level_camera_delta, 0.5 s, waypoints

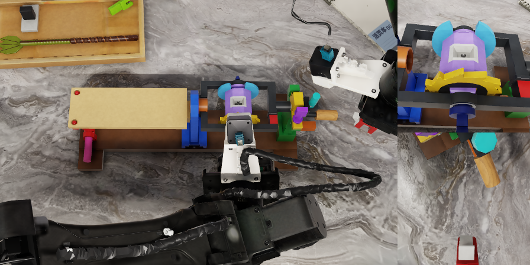R 260 657 283, -3 100 3, 45 -1 89, 7. L 78 715 254, 5 49 87, 99 -11 0, 8. Camera 834, 2 93 36, 100 -3 0

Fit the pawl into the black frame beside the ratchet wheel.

R500500500500500500493 L499500502499500448492
